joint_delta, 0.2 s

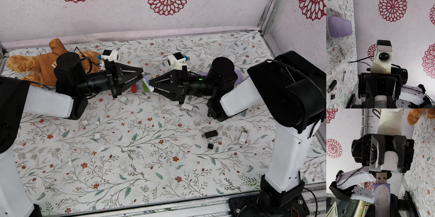R joints 19 109 40 79 -65 96, 318 -31 188, 9 99 6, 7 6 -100, 16. L joints -21 112 52 59 59 -90, 370 8 186, 16 -99 0, 0 0 100, 16. Camera -117 -1 691, 57 -7 -82, -12 -99 0

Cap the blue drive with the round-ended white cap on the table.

R496502496500480501484 L500500500500500500484
